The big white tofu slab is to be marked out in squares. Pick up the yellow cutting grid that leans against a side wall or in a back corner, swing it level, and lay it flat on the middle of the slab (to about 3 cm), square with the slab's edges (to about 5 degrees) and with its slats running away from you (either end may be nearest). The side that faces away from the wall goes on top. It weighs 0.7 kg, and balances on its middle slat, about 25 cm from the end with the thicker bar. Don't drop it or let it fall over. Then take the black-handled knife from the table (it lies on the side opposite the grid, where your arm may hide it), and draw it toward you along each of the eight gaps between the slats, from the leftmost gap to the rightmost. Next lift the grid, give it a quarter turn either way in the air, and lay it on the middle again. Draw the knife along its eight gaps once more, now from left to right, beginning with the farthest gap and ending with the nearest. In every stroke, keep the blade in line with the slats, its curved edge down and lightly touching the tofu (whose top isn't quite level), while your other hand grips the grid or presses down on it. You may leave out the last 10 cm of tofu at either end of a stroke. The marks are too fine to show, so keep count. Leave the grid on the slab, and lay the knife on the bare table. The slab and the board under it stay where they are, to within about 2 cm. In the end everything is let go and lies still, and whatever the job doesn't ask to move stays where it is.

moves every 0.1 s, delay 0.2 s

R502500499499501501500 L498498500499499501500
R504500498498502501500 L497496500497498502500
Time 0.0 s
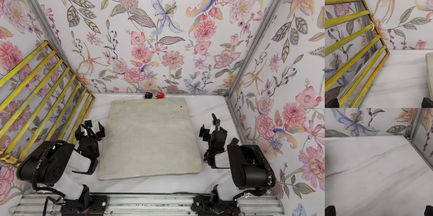C549 R573683377521527594598494480091 L401672374463504593591520535091

R510500495494504503500 L493489500494496506495
R515496493493506505500 L489482500492494509495
R519495490490509507495 L484480501487492512493
R519499487487510509495 L480484500482489515500
R518506482483510510494 L477492498477488517493
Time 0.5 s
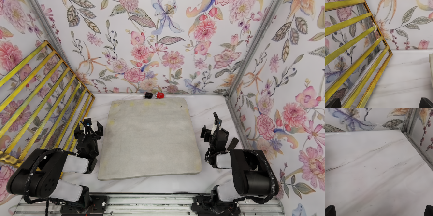C549 R576683375523533592597494477090 L400668374461505592589525537086

R517510478480511511500 L476498496474488518495
R515512476479511511495 L475501494472488518493
R513512474479510511500 L475499493473488517500
R512512472480511511495 L476495492474488517494
R512510470480511511500 L476492491475488517500
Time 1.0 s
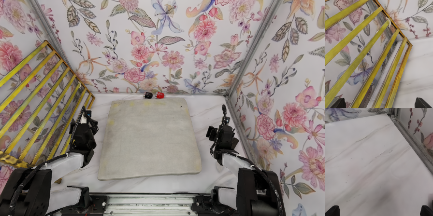C549 R582681370529549582594500467082 L394662375448516584578550539075

R510507470481511511495 L476490489476488517493
R510504470481511511500 L476488488476487516495
R508503470482511511500 L476486487477487516493
R508503469481511511500 L475484487477487516500
R507502468482511510495 L475485486476487516493
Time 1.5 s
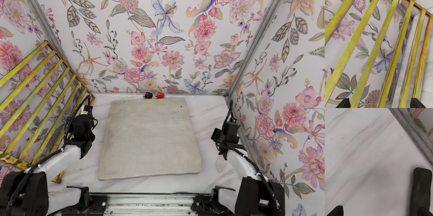C549 R587683361531569565589502455075 L387658373434525571561574530065

R507501467482511510495 L475486486475487516500
R505502468482510510494 L478488487476488515494
R504502471484509509500 L480489488479489514500
R503503474485508508500 L482490489482491512500
R501503480489506506500 L486492491487493508500
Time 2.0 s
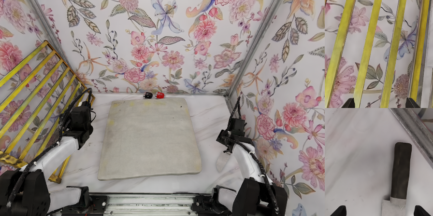C549 R590682352530583547583502444068 L380653371421528555543589515056

R501502483491505505500 L488490492490493507500
R501500486492505505500 L489489494492494506500
R502498487493505504500 L489489495492494506500
R502497488493505504500 L489489495492494506500
R502498488494505504500 L490490495492494506495
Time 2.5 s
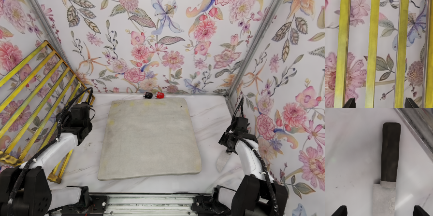C549 R591683347527590535579500439067 L376651368416528546533594503055

R502499488494505504500 L490490495493494506495
R501499491495504503500 L491492496495495505500
R500498493496503502500 L493493497497495503500
R500498496498502501500 L494493498499496502500
R500497497 L495493498500497502500
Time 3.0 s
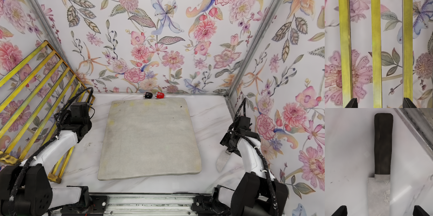C549 R592683344525593529577499436067 L374650368413527541528596496050

R500497497 L495493498501497501500
R500497497 L495493498501497501500
R500498498 L496494499501497501500
R501498499 L498495499
hold
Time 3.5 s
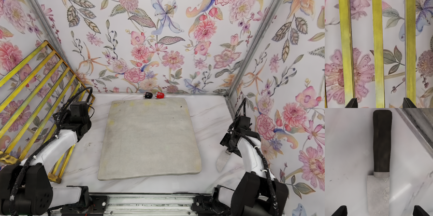C549 R592683343524593527576499435067 L373649367412526539527596496050

hold
hold
hold
hold
L493503502
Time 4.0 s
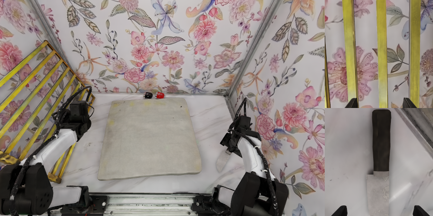C549 R592683343524593527576499435067 L373648367411526538526596496050

L486505503501500499500
L476510505502500498500
L473514507502502498500
L479515508501504498500
L484515511500506498495
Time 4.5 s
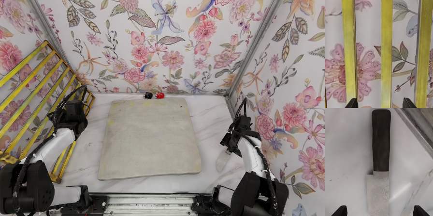C549 R592683343524593527576499435067 L367648367409525534527596499050

L488512513500506499495
L489511512500506499500
L490510511500505499500
L495508509500505499500
L496507508500505500500
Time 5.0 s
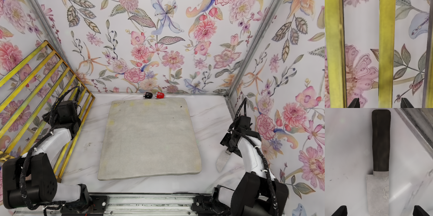C549 R592683343524593527576499435067 L358652369410527534528596500046

L497506508500505500500
L495506508500504500500
L494508507499504500500
L495507508499504500500
L497504507500504500500
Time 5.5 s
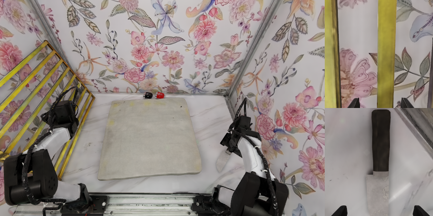C549 R592683343524593527576499435067 L355654370410527535529596499046

L500502506501504500500
L502501506501504500500
L502501505501504500500
L502501505501504500500
L502501504501503500500
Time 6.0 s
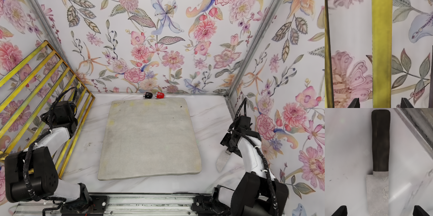C549 R592683343524593527576499435067 L354654371410528535529596499046

L502502503
L502503501
L501504500
L501504499
L501503499
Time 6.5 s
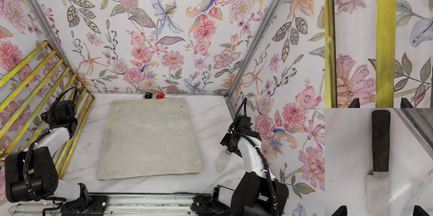C549 R592683343524593527576499435067 L354654372411527537529596500046

hold
hold
hold
hold
L500500500499500500460
L500500500500500500460
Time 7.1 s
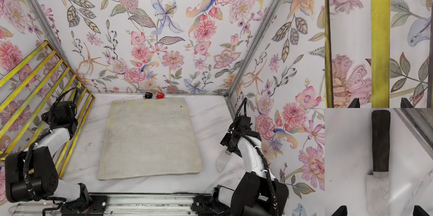C549 R592683343524593527576499435067 L354655372411527538529596499046

L500500500500500500475
L500501500500500500484
L500501500500500500484
L500501500501500499484
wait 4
L503495500
L505488500
L510476499
L515464499
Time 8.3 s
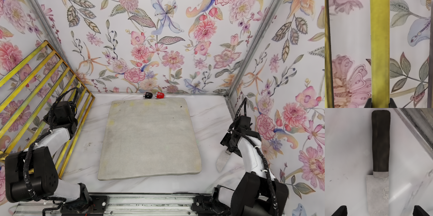C549 R592683343524593527576499435067 L354654372411527538528596498017

L518451499
L519438499501500503490
L515434498502500505490
L510434496504499507490
L503442494507497507490
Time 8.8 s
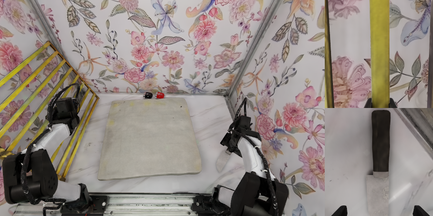C549 R592683343524593527576499435067 L360652373414535537535593493017

L499446494509496508490
L498449494510496508490
L497449495510496509490
L497448495510496509490
L497448496510496509490
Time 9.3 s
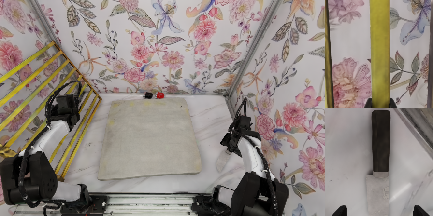C549 R592683343524593527576499435067 L362649373415538537536593489017

L497451496510496509490
L496458497511496507490
L495471497510495505490
L496484500508496503490
L498495502505498501490
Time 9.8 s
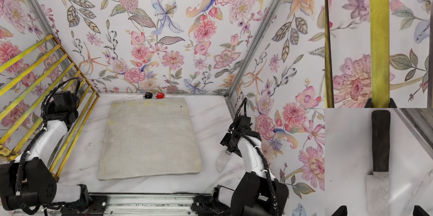C549 R592683343524593527576499435067 L362639371413531538530595492017

L499502503
L500504504
L501505504
L501506504
L501506503
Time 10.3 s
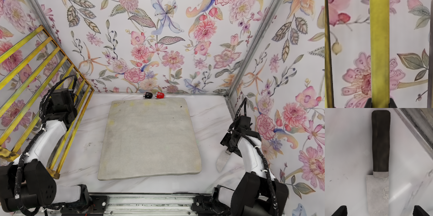C549 R592683343524593527576499435067 L361635371411526536528596499017

L508502504500503499490
L516499505500505500490
L528492506500508501490
L537486505501510501490
L538481501501509502490
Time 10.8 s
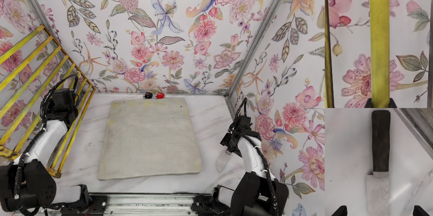C549 R592683343524593527576499435067 L364635372412526539528596499017

L543470500503510501490
L548460500504510499490
L546459501504510496490
L541464500504509494490
L534474499502507492490
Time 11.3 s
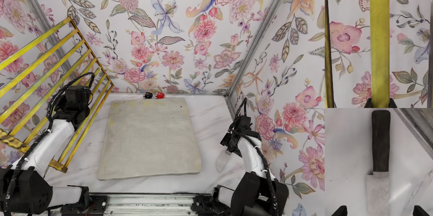C549 R592683343524593527576499435067 L386625378423525558529596498017

L521491497497504494490
L524500500495505493490
L530506505494507490490
L536507507493508489490
L543507508495509485490
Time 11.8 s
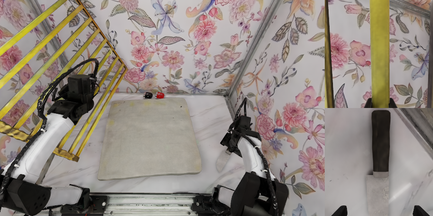C549 R592683343524593527576499435067 L397613379430525567538592505017

L544509505496508482490
L534512502495505484490
L534517499495503483490
L536522498494502483490
L531522496493501485490
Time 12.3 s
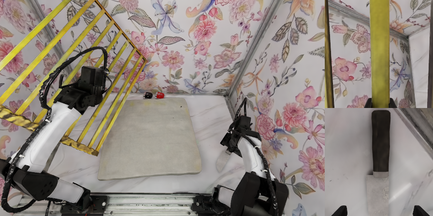C549 R592683343524593527576499435067 L415609383445536575557582502017

L533525495493500484490
L534526493493499484490
L530525492493498486490
L532527490493498486490
L532529488492498486490
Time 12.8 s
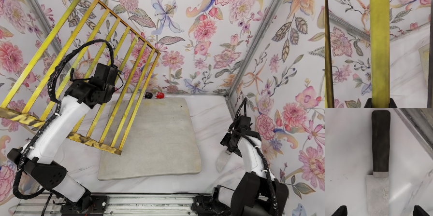C549 R592683343524593527576499435067 L430613384458548577575566500017

L533530486492497486490
L534532485491498487490
L534533483491498488490
L532534482490498489490
L521528484491498493490
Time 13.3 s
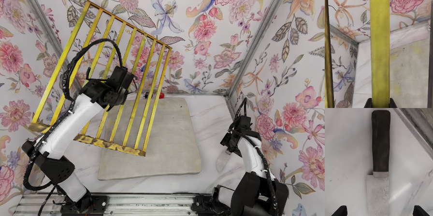C549 R592683343524593527576499435067 L446620382471558576588547498017

L520528483491499495490
L521530481491500496490
L525534479490501496490
L518534482489501499490
L520540482488503500490
